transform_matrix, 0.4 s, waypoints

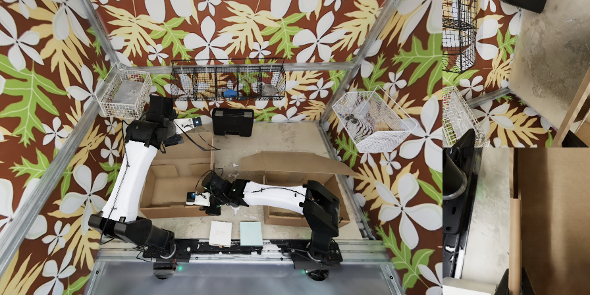R 144 160 114, -5 64 -77, 100 7 -1, 9. L 377 257 364, 72 5 -69, -67 -21 -72, 79. Camera -103 47 878, 59 4 -80, 2 -100 -4
right matrix: -0.043 0.998 -0.050 0.144 0.766 0.065 0.640 0.160 0.642 -0.011 -0.767 0.114; gripper: 0.009
left matrix: 0.177 -0.666 0.724 0.377 -0.977 -0.207 0.048 0.257 0.118 -0.716 -0.688 0.364; gripper: 0.079

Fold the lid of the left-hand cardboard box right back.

right matrix: -0.042 0.998 -0.051 0.143 0.767 0.065 0.639 0.161 0.641 -0.012 -0.768 0.113; gripper: 0.030
left matrix: 0.179 -0.665 0.725 0.378 -0.977 -0.209 0.049 0.257 0.119 -0.717 -0.687 0.364; gripper: 0.080
